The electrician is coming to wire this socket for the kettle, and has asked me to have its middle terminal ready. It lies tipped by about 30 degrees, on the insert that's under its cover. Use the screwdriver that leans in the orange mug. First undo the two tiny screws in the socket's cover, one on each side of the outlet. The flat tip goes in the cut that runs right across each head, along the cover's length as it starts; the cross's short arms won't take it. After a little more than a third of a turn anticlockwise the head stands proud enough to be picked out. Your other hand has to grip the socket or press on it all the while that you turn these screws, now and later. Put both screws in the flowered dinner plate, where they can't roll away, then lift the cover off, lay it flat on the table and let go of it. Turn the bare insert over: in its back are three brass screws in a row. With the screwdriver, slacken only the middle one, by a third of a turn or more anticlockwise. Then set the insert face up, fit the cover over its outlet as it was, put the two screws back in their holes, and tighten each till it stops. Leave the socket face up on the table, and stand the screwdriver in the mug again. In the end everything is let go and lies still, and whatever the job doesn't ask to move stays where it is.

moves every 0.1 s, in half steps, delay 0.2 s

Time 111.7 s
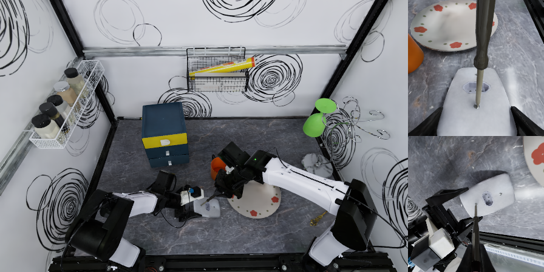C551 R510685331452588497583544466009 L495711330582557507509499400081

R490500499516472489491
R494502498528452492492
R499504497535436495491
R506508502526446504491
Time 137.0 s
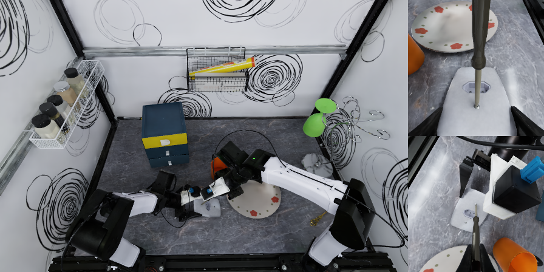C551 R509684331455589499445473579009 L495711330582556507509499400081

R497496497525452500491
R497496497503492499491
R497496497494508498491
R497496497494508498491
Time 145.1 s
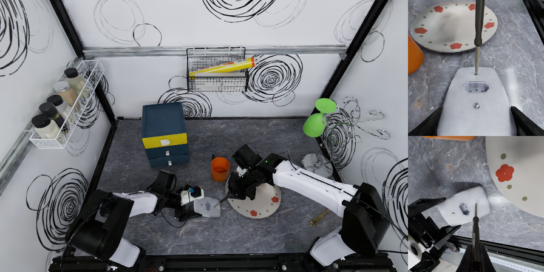C551 R523692332456590498586541470009 L495711330582557507509499400081

hold
R504504499499502504491
R506510500497500508491
R510510501503492511491
R511506499507482511491
R508506501516464510491
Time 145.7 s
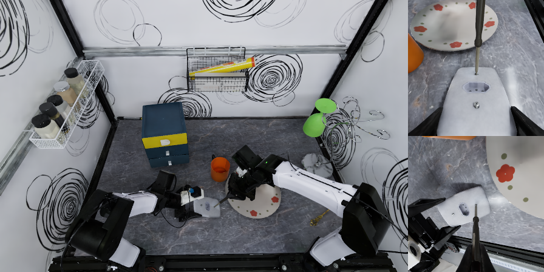C551 R523693332454589498585544470009 L495711330582557507509499400081

R504502499523450506491
R497500497522460497491
R491496495516474489491
R487492496512488483491
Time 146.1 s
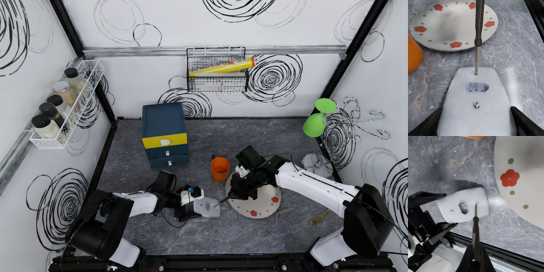C551 R524693332451587497587548485009 L495711330582557507509499400081

R481490494510494478491
R488494498498514482491
R494496500485532489491
R501500504476544496491
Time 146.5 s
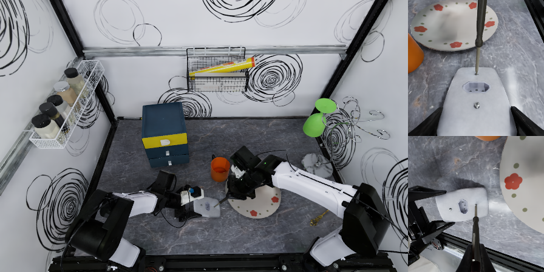C551 R522692332458591500591542494009 L495711330582557507509499400081

R503500505470552501491
R507502504479534506491
R512502502488516511491
R510504501494506511491
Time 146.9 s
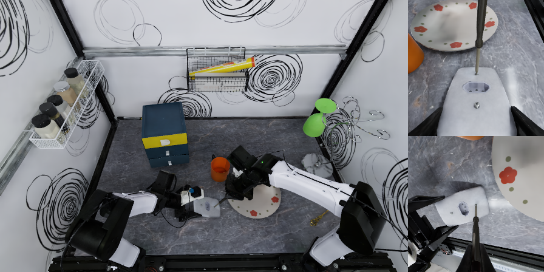C551 R521692332460592500589538475009 L495711330582557507509499400081

R506502500497502508491
hold
hold
hold
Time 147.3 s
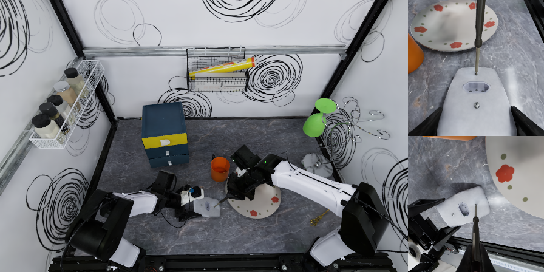C551 R522692332457590498586541470009 L495711330582557507509499400081

R503502499512476502491
R501504498525452502491
R501504496535432503491
R501504496541422503491
R501504498544416502491
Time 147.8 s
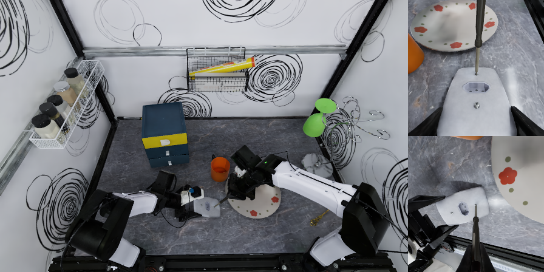C551 R522693332456590499589543482009 L495711330582557507509499400081

R501504498546414501491
R501504498548412501491
R501504498548410501491
R501504498548410501491
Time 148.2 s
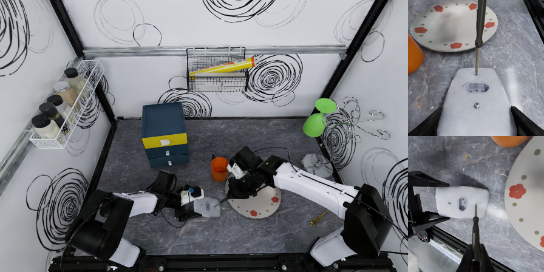C551 R523693332456590499587543523009 L495711330582557507509499400081

R501504498548410501491
R501504498548410501491
R503504499548410501491
R502504501548410501491
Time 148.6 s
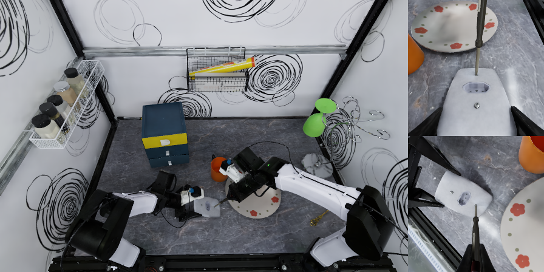C551 R523693332455589501565532569009 L495711330582557507509499400081

R503502499547408503491
R503502499547408503491
R503500499546410503491
R503498499546410503491
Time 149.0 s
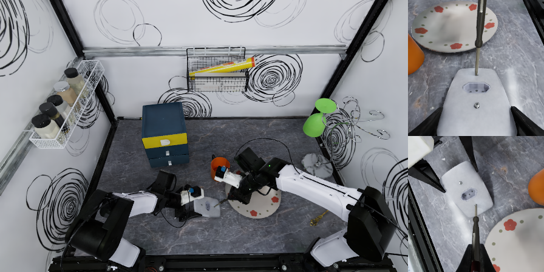C551 R523693332454589501529514595009 L495711330582557507509499400081

R503498499546410503491
R503498499546410503491
R503498499546410503491
R503498499546410503491
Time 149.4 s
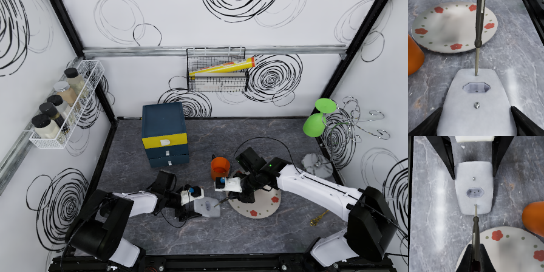C551 R523693332453588501493495600009 L495710330582556507509499400081

R503500499546412503491 L498504499
R503500499544412502491 L498504499
R502500501544412502491 L498504499
R501498498520452503491 L498504499
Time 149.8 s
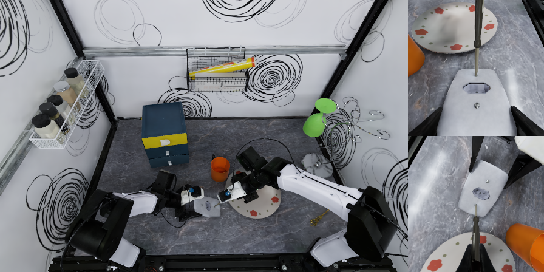C551 R523693332452588501449471581009 L496710330583556507509500400081

R501498498497494501491 L498504499
R501498498489510501491 L498504499
R501498498489512501491 L498504499
R501498498492508499491 L498504499
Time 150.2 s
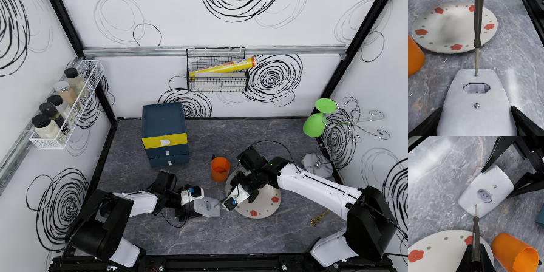C551 R523693332451587500437464569009 L496710330583556507509500400081

R501498498494506500491 L498504499
R501496498494504500491
R501496498494504500491 L498504499
R501498498494502500491
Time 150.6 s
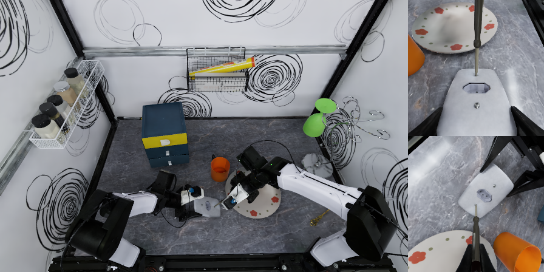C551 R523693332451587500438465570009 L496710330583556507509500400081

R501496498
R501496498
R501496496
R499496497
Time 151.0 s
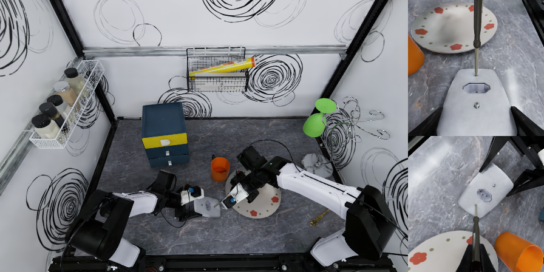C551 R524693332452587499439467572009 L496710330582556507509500400081

R498494499
R498494499
R498496499
R496496499
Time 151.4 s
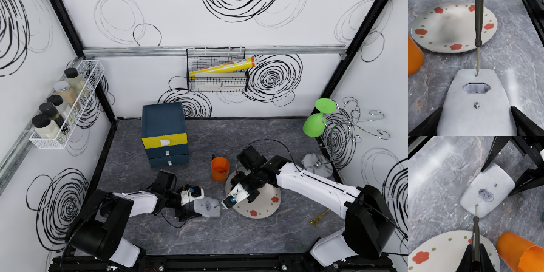C551 R524693331452588498439468572009 L495710330582556507509499400081

R496496499
R500490500
R504482499
R508476501
R513472500
R516468503504500501491
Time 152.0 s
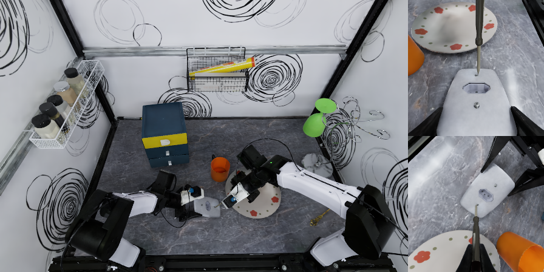C551 R524692331452588498439469573009 L495710330582556507509499400081

R518466504
R532450530498512506491
R547438554489526507491
R558430572484534509491
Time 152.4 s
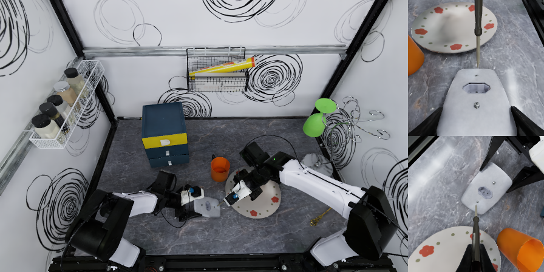C551 R526689332452588497441470575009 L496710330582556507509499400081

R559436570478536508491
R558454560471536505491
R557462555466536506491
R557478555465538505491
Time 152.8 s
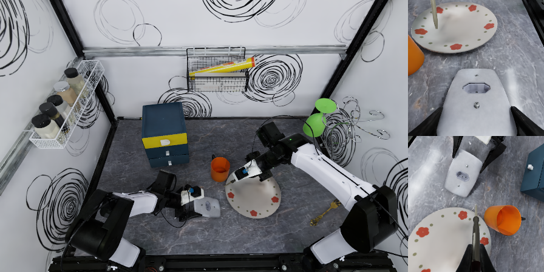C551 R535676347447585504459470586009 L496710330582556507509499400081

R557490557464540507491
R555506556464540507491
R554512558466540508491
R553512562468542508491
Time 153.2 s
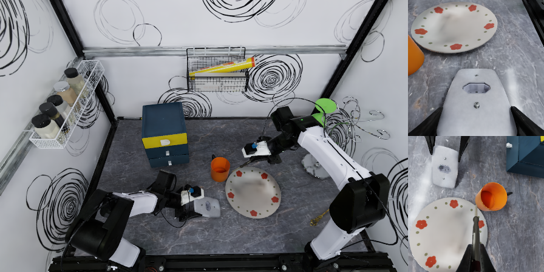C551 R546672362444583504483483597009 L496710330582556507509499400081

R554510567467542510491
R533506541477528507491
R514506515484516505491
R499504491489506503491
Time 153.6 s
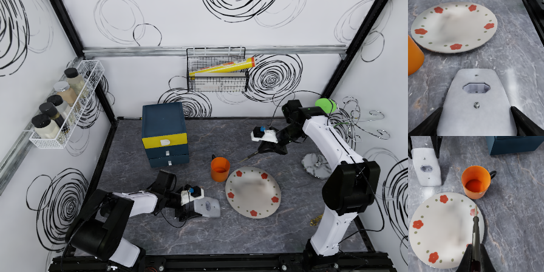C551 R556673374442581506505496600009 L496711330582556507509499400081

R493502489493502502491
R492502491
R494502492
R494502492
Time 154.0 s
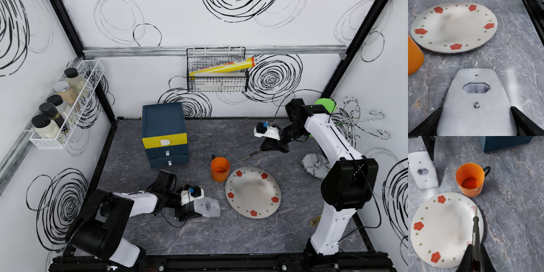C551 R557673374441581505508499600009 L496711330582556507509499400081

R496502494
R497502495
R499502496
R499502496
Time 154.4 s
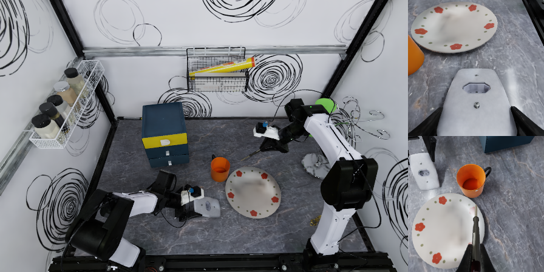C551 R556673374441581505508500600009 L495711330582556507509499400081

hold
hold
hold
hold
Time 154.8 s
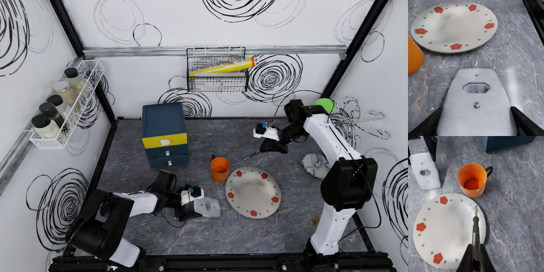C551 R556674373441581504508501600009 L495711330582556507509499400081

hold
L500500500500500500514
L500500500500500500512
L501498498501502498509
L503496497
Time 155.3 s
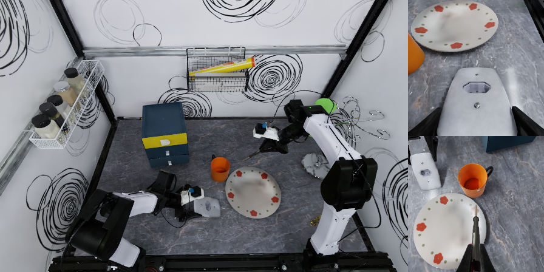C551 R556674373441581504508501600009 L495711330581557507509500400092

L503496497
L503494497
L507490498498502506500
L511484497497502514500
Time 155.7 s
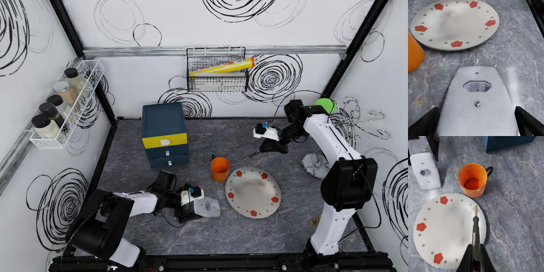C551 R556674373441581504508501600009 L495711330581558507509500400092

L516476501499502529500
L518468508502498539500
L514470509499496546500
L507478504497492554500
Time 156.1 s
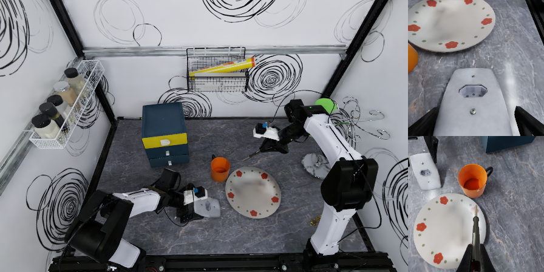C551 R556673373441581504508501600009 L499709330576565504505501400092

L496488501494490549500
L488496498493488540500
L479506499492488529494
L482510498494490519494
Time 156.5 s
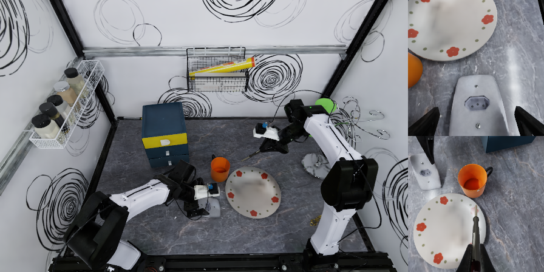C551 R556673373441581504508500600009 L502704331562579504503503400092

L489506503496492511488
L494502504500494506488
L498498506501496504488
L500498506501496503488
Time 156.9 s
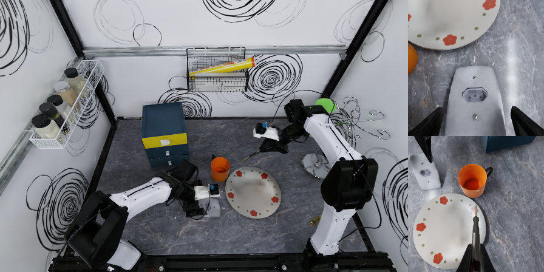C551 R556673373441581504508500600009 L500706330556583503506500400077

L503496505499496502488
L503498505500498500488
L503498503500498500488
L499500502500500500488
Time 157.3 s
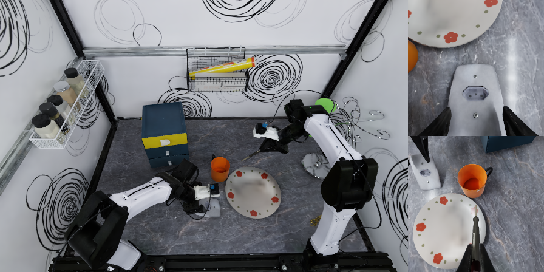C551 R556673373441581504508500600009 L500705330554584504507500400060

L500500500500500500488
L500500500500500500488
L500500500500500500488
L500500500500500500488
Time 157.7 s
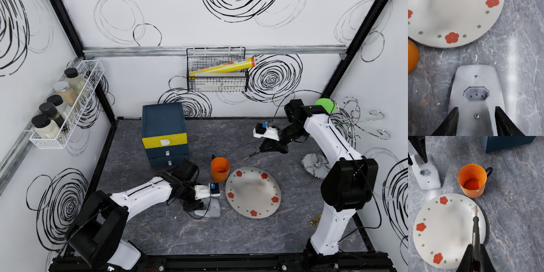C551 R556673373441581504508500600009 L500705330554584504508500400043

L502500501500500500488
L502500501500500500488
L500500500500500500490
L500500500501500498494
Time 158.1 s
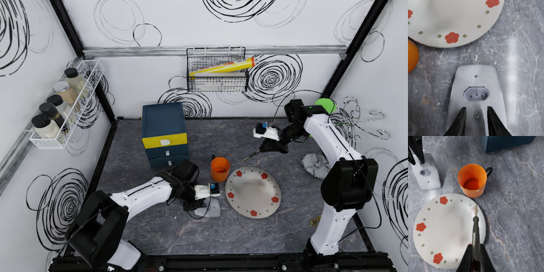C551 R556673373441581504508500600009 L500705330554584504508500400025

hold
hold
hold
L500506500
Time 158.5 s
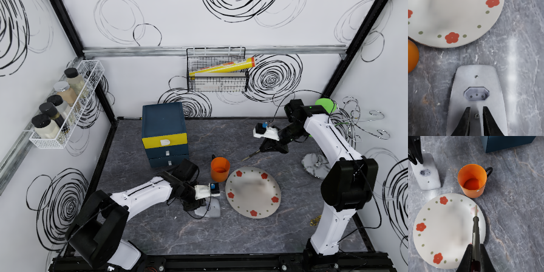C551 R556673373441581504508500600009 L500706331554584504508500400017

L497512501
L498512499499500496500
L495518496
L492522491
L492522493
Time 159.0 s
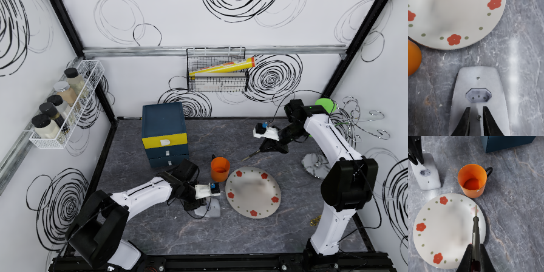C551 R556673373441581504508500600009 L500706331555583505508502400017

L492520493
L494514494
L496512492
L498508493
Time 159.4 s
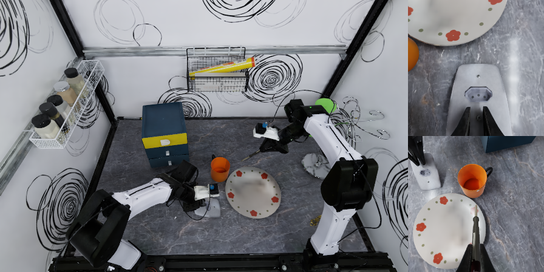C551 R556673373441581504508500600009 L499708331555583506509501400017

L499510491
L497510491
L497510491
L496508492
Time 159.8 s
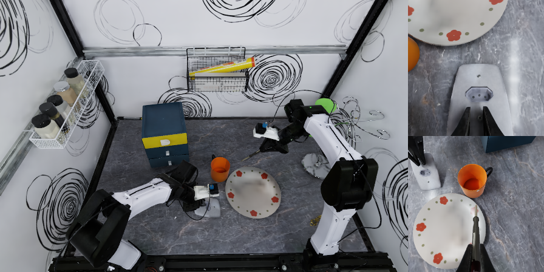C551 R556673373441581504508500600009 L499708331555583506509501400017

L499504496
hold
hold
hold
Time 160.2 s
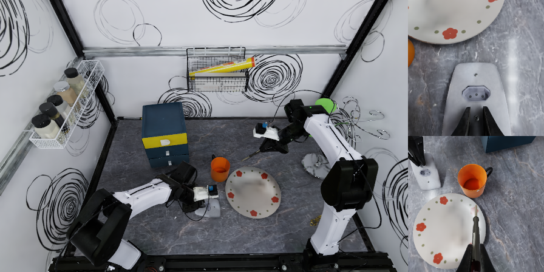C551 R556673373441581504508500600009 L499709330556583504507500400017

hold
L498500499499500502495
L498500499500500500495
L498500499500500500495
L498500499499500502495
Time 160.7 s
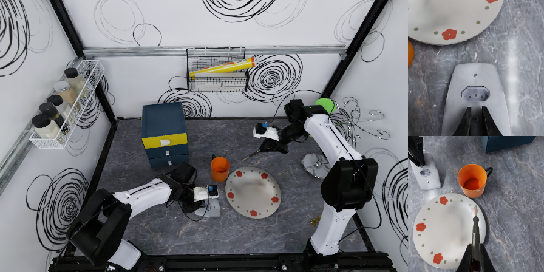C551 R556673373441581504508500600009 L499709330556583504507500400014

L500500500500500500495
L500500500500500500495
L500500500500500500495
hold
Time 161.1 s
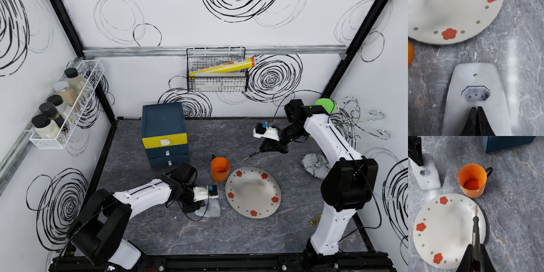C551 R556673373441581504508500600009 L499709330556583504507500400004

hold
hold
L500500500500498500507
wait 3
L502494501
L506490500
L508486501
L508480503
L509476503
L513470504
